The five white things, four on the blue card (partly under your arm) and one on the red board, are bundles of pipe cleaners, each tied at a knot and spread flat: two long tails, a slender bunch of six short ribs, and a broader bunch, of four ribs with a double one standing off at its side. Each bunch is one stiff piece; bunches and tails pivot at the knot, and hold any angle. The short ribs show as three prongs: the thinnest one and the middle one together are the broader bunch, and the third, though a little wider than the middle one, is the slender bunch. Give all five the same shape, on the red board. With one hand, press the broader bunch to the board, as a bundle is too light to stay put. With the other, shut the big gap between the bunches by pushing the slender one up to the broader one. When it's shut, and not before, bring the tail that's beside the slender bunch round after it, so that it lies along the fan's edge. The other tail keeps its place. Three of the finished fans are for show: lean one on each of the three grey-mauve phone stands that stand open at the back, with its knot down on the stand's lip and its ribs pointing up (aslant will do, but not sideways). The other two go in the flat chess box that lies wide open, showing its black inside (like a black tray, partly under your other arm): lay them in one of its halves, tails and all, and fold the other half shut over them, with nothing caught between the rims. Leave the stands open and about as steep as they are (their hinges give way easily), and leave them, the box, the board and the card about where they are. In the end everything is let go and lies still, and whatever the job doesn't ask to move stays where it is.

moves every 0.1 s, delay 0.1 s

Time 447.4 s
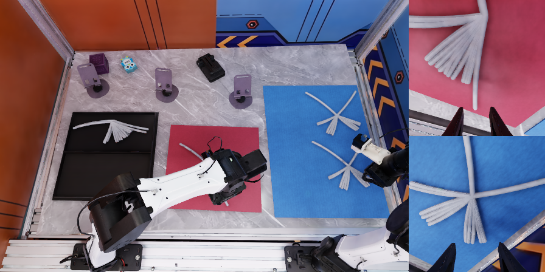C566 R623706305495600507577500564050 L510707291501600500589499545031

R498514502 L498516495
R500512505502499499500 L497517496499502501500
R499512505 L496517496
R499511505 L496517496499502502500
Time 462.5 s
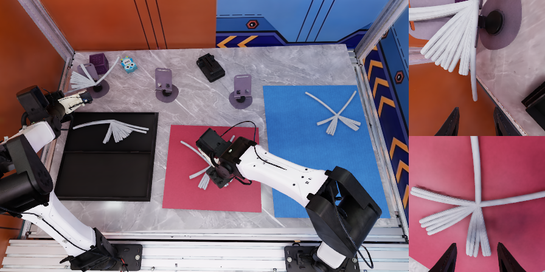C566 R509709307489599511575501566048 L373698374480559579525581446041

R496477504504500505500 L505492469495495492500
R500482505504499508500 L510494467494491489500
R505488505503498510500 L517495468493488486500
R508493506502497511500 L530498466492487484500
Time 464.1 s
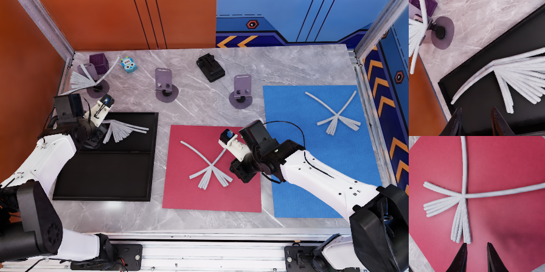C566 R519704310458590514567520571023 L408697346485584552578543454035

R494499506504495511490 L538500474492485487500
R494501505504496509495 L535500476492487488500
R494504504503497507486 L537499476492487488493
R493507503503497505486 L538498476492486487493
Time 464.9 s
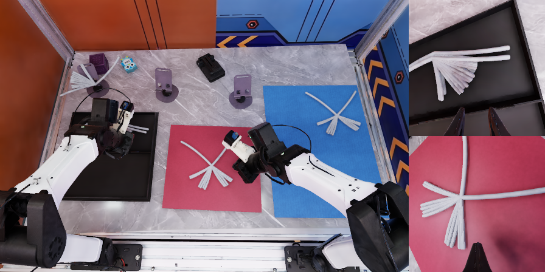C566 R520707312450585515563523574000 L431701334495593535594516470029

R496502501500499503500 L539491482494487486493
R496502501 L541491481494486486493
R496502500 L539490483494487486500
R497502500 L541490482494487486500
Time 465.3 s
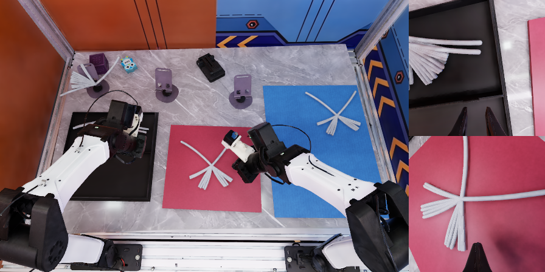C566 R519707312449585516562524575000 L442702328502596529598504481022

R498502500 L542490482494486485500
L539491483494488487500
L541491481493488486494
L542491481493487486494
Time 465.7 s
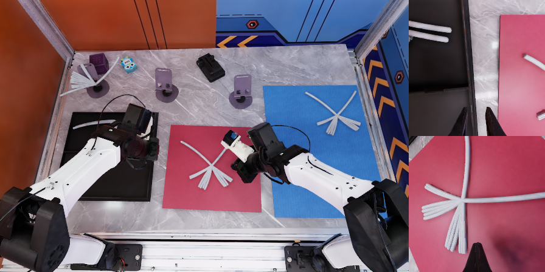C566 R518708312447584515561525575000 L455702323511597524599490495019

L540491482493488487500
L542492481493487486500
L542493482492486485500
L539493484493487486500
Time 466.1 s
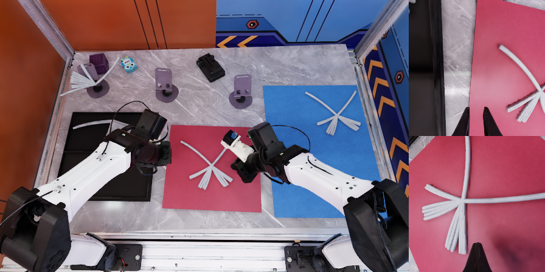C566 R518708312447584515561525575000 L466702318519596520598480507017

L541494483493487486493
L543496482492487486493
L540498482492489487500
L536502483492489488500
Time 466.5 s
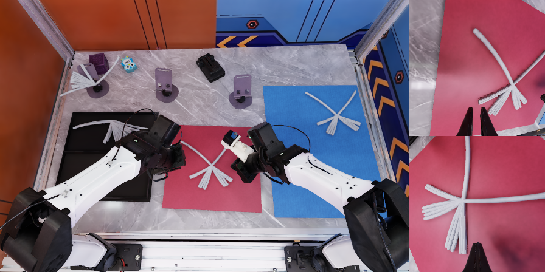C566 R518708312447584515561525575000 L480701313531594517592466521010

L529506484492490490500
L524509485492491492500
L520509486493493493500
L516507489495495494500
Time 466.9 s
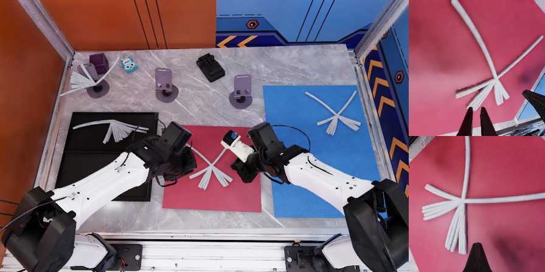C566 R518708312447584515561525575000 L487702310537591516586460531010

L511508491496498497490
L508510493497500499490
L506511493
L504513492497502500500
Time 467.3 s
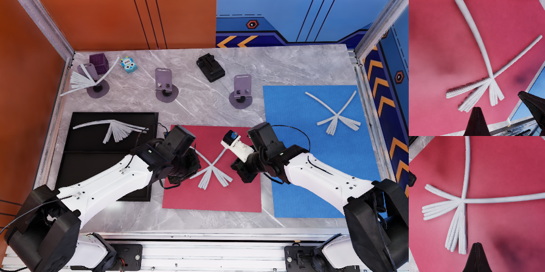C566 R518708312447584515561525575000 L490704309540590516583457536000

L503513492498502500500
L503512492498502501500
L503508493498502501500
L503505493498503501500
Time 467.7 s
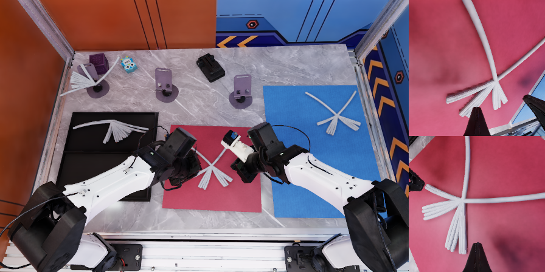C566 R518708312447584515561525575000 L490707309540590516582457537000

L502504493498503501500
L501503493498503501500
L501504493498503501500
L501504493498503501500
L501504493498502501500
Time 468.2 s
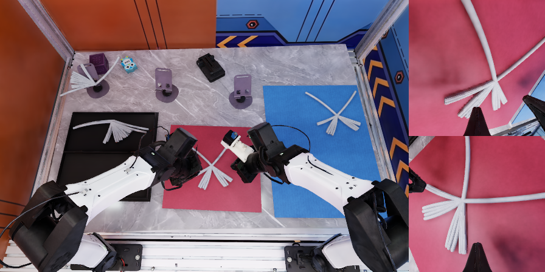C566 R518708312447584515561525575000 L491707309541590516582456537000

L500503494
L499502496
L498502497
L498501498
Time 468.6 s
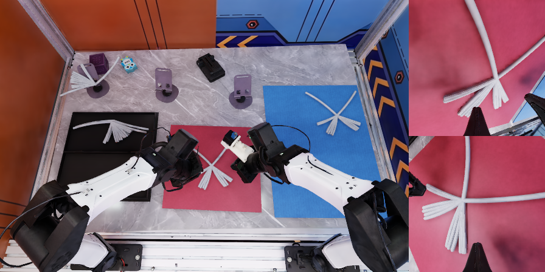C566 R518708312447584515561525575000 L491707307541590514583457536000

L498501498
hold
hold
hold
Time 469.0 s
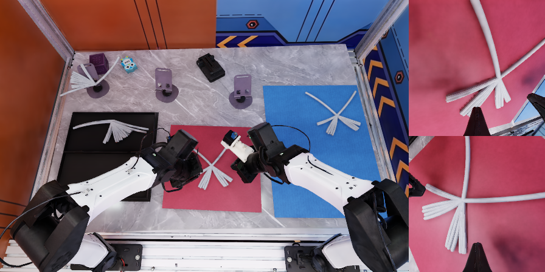C566 R518708312447584515561525575000 L491708307540591513583458536000

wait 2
R500506500 L500505502
R500510500 L500510502
R499512501 L500512503
R498509503 L501511504
R496506505503500502500 L503508506
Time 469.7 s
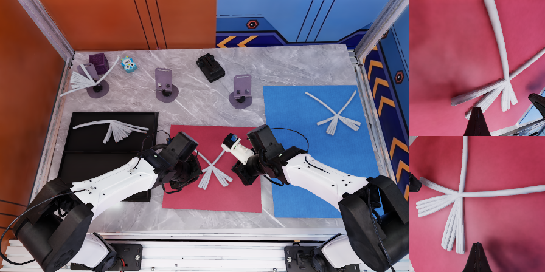C566 R519712311449585513562526574000 L490711306539591512584460536000

R496503506504500502500 L504506507503500498500
R496504506503500502500 L503506507503500498500
R496504506503500501500 L502507506
R497504505503500501500 L502506506
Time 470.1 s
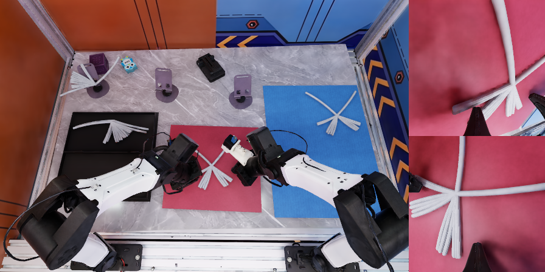C566 R519714311448585513562526574000 L490714306539591512584459536000

R497502504503500501500 L503504506
R498501504 L502503505
R498501503 L501503504
R499501502 L500503504
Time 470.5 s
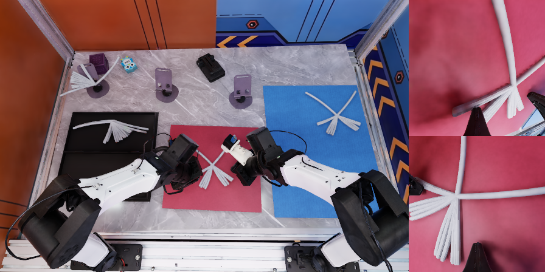C566 R519715311448584514561526575000 L491714306540591513584458535000

R499501502 L500503504
R499501502 L500503504
L500503503
L499503501
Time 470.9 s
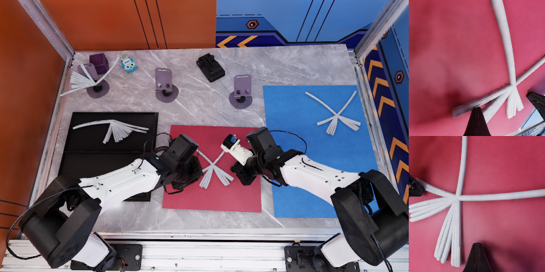C566 R519715312448584515561525575000 L491714307541590514583457535000

L499502500
L498502500
L498502499
L498502499
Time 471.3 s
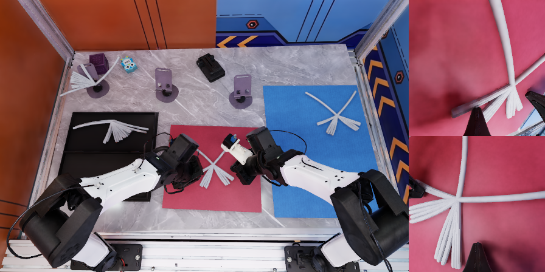C566 R518715312447584516561524575000 L492714307542590514583456534000

R500499495 L499502499
R499497491 L499502499
R494497485 L499502499
R489497480 L498502499
R484497476 L498502499
R482497476 L498502498
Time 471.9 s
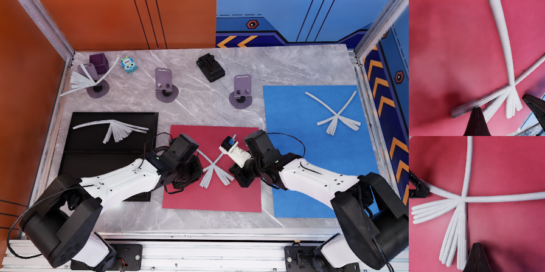C566 R517715310448584517562523575000 L492714307542590514583456534000

R482497478 L498502498
R482497478 L498502498
R483497480 L498502498
R483497482 L498502498
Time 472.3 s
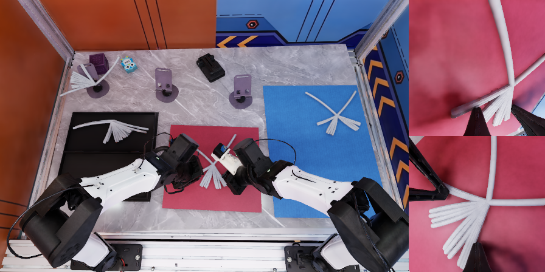C566 R511715305448584517561523576000 L492714307542590514583456534000

R489497487 L498502498
R494497492 L498502498
R501495497 L498502498
R504493499 L498502498
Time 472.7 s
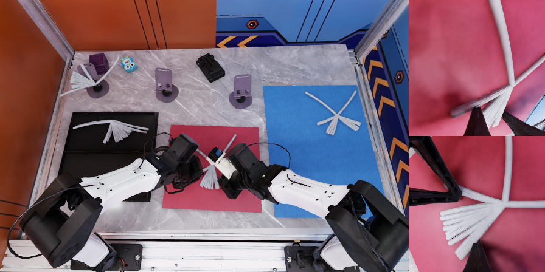C566 R508715302449584517562523575000 L492714307542590514583456534000

R508486502 L498502498
R510479503 L498502498
R510475509 L498502499
R506471515500497503500 L498502498
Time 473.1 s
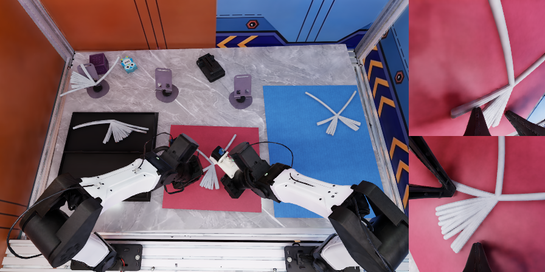C566 R511715303451586516564523573000 L492714307542590514583456534000

R498467526502496504500 L498502498
R495465533502496505500 L498502498
R488470533502495504500 L498502498
R485479529500495503500 L498502498
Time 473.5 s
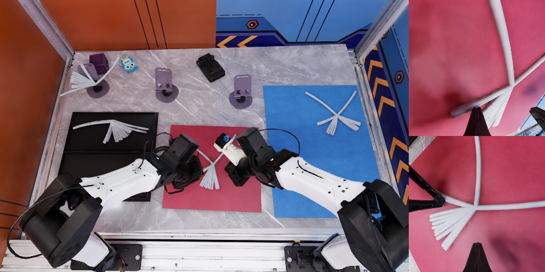C566 R513708312450585518565523572000 L492714307542590514583456534000

R482487523499495502500 L498502498
R480489521499496502500 L498502498
R476488522500496503500 L498502498
R475487524500496503500 L498502498
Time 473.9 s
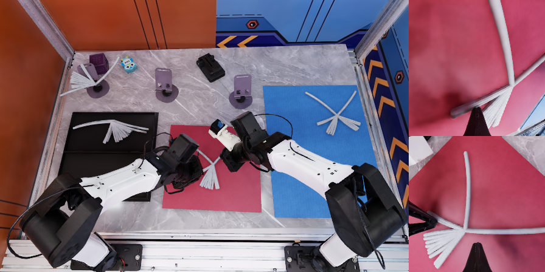C566 R509707321451585517564523573000 L492714307542590514583456534000

R476490523501497503500 L498502498
R478492520501497503500 L498502498
R484499511500497503500 L498502498
R488503505500497503500 L498502498
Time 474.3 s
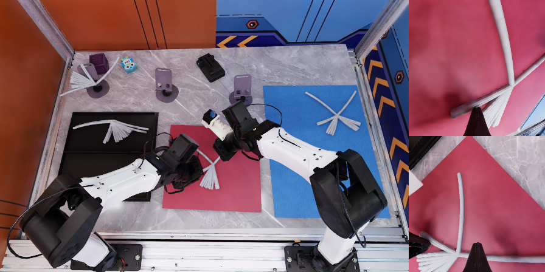C566 R504707329450585517564523573000 L492714307542590514583456534000

R491505501501497503500 L498502498
R490504502502497504500 L498502498
R491502501502497504500 L498502498
R491503500501497504500 L498502498
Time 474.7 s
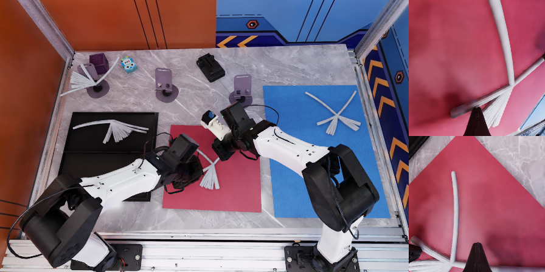C566 R504711330451586516564523573000 L492714307542590514583456534000

R492503500501497504500 L498502498
R492502500501497504500 L498502498
R492501499501497504500 L498502498
R492500499501497504500 L498502498
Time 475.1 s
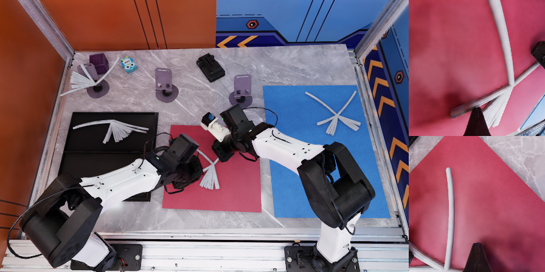C566 R504715330451586516564523573000 L492714307542590514583456534000

R492500500501497504500 L498502498
R492500499501497503500 L498502498
R493500498500497503500 L498502498
R495499497500497502500 L498502498
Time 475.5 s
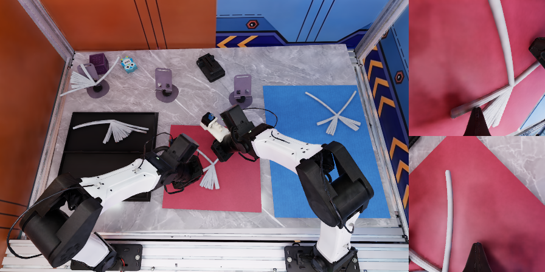C566 R503715331450585517564523573000 L492714307542590514583456534000

R495500496499497502500 L498502498
R495500496499497502500 L498502498
R495500496499497502500 L498502498
R496500496499497501500 L498502498
R497500496 L498502498
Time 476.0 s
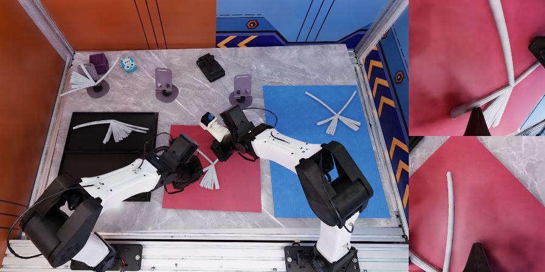C566 R502715331448584517563524574000 L492714307542590514583456534000

R498500497 L498502498
R498500497 L498502498
R499500497 L498502498
R499500498 L498502498
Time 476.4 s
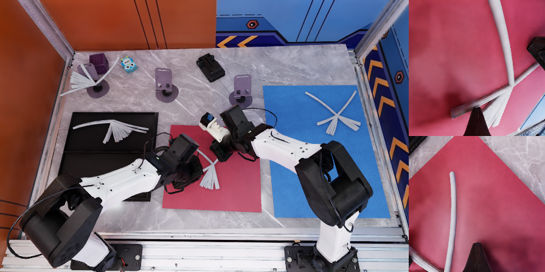C566 R502715330448584516562524575000 L492714307542590514583456534000

R499500498 L498502498
R502498495 L498502498
R505496491 L498502498
R510497489 L498502498
R514497487 L498502498
R518497485 L498502498
R520498487 L498502498
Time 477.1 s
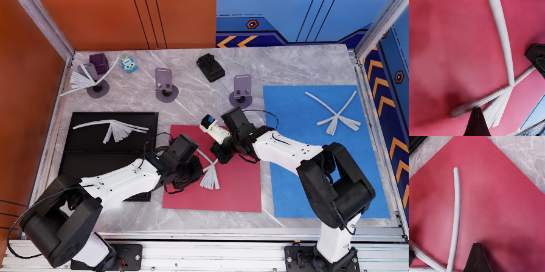C566 R503715328447583515561525576000 L492714307542590514583456534000

R521498488 L498502498
R521498489 L498502498
R521498488 L498502498
R522498488 L498502498
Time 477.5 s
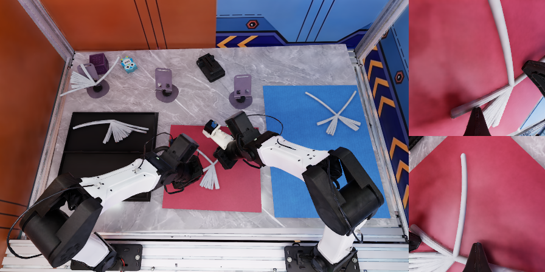C566 R505715324446583514559525577000 L492714307542590514583456534000

R522498487500503498500 L498502498
R521499487500503498500 L498502498
R520498487500503498500 L498502498
R518498487500503498500 L498502498
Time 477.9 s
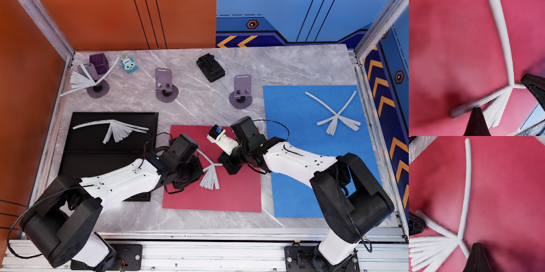C566 R509715319446583514559526577000 L492714307542590514583456534000

R517498487500503498500 L498502498
R516499486500503498500 L498502499
R515498486501503498500 L498502498
R514498486501504498500 L498502498
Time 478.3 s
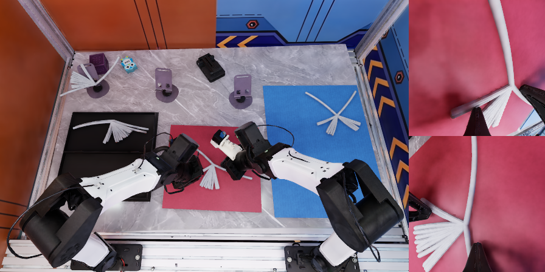C566 R511715315446583513559526577000 L492714307542590514583456534000

R511498485501504498500 L498502498
R508498485501504498500 L498502498
R506498485500504498500 L498502498
R505498485500504498500 L498502498
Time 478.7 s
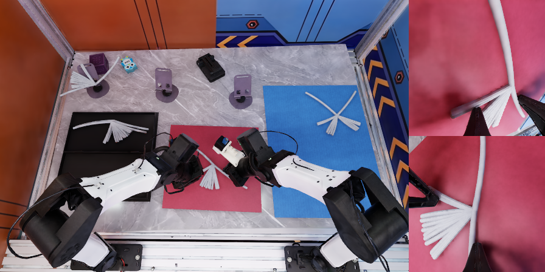C566 R512715310446583513558526577000 L492714307542590514583456534000

R504498485500504498500 L498502499
R503498485501504499500 L498502498
R501498485501504499500 L498502498
R500498487501505499500 L498502498
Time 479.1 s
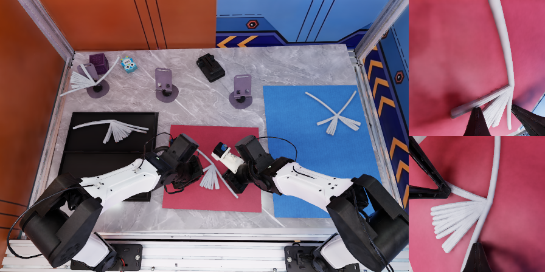C566 R511715305446583513558526577000 L492714307542590514583456534000

R499498488500505499500 L498502498
R498498489500505499500 L498502498
R501498493501505499500 L498502498
R502498495500504500500 L498502498
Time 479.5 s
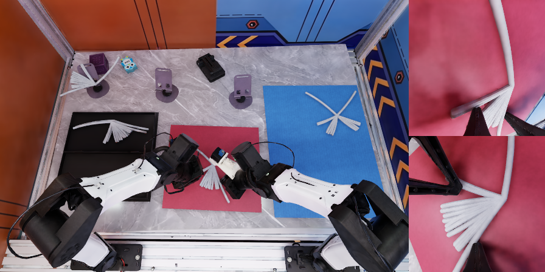C566 R510715302447584514559525577000 L492714307542590514583456534000

R505496500500503500500 L498502498
R507493504 L498502498
R507493504 L498502498
R509486508 L498502498
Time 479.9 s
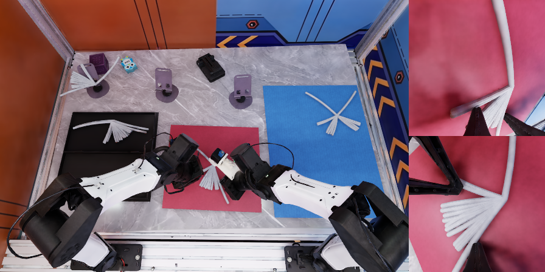C566 R510715301448584514560524576000 L492714307542590514583456534000

R510479511 L498502498
R509479512 L498502498
R505480512503502502500 L498502499
R500481511505501503500 L498502499
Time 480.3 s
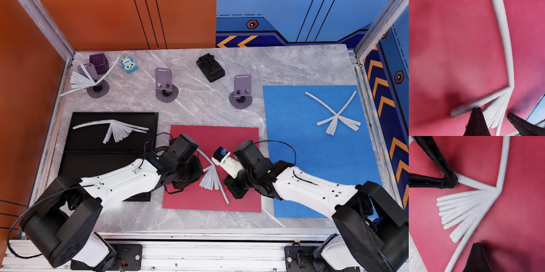C566 R513714301450586511561526575000 L492714307542590514583456534000

R498482511505501504500 L498502498
R497481513506502505500 L498502498
R496480514507502505500 L498502498
R496482513506502504500 L498502498
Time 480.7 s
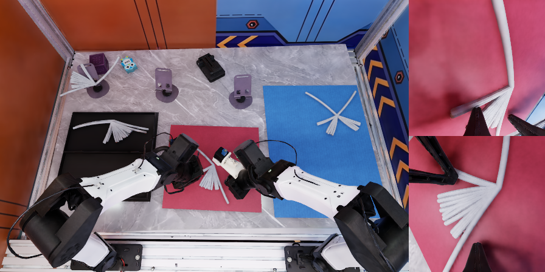C566 R513713301450586511561526575000 L492714307542590514583456534000

R496488510505501503500 L498502498
R498495507503501502500 L498502498
R500500503 L498502499
R501501502 L498502499
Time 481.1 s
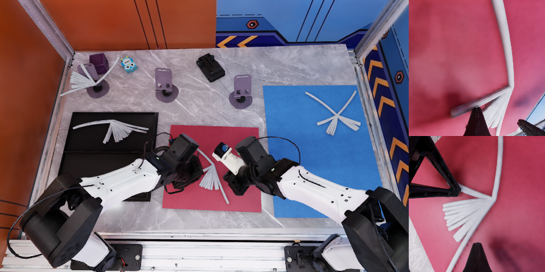C566 R512709304447584514561525575000 L492714307542590514583456534000

L498502498
R502502499 L498502498
R502502498 L498502498
R502503498 L498502499
